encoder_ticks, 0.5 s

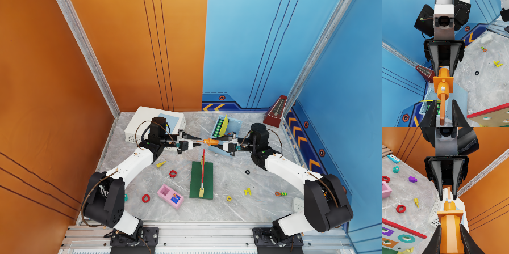R joints 19 86 51 23 -61 -54, 318 -39 266, 17 98 -10, 72 -5 69, 24. L joints -20 88 60 7 66 63, 313 32 275, 6 -99 -14, -72 5 -69, 21. Camera -127 61 900, 64 0 -77, 0 -100 0
2260,3032,2631,2307,1354,1435,24,1823,3052,2728,2133,2800,2760,21

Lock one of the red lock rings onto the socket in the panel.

2257,3028,2625,2301,1350,1434,0,1889,3021,2734,2022,2856,2836,23
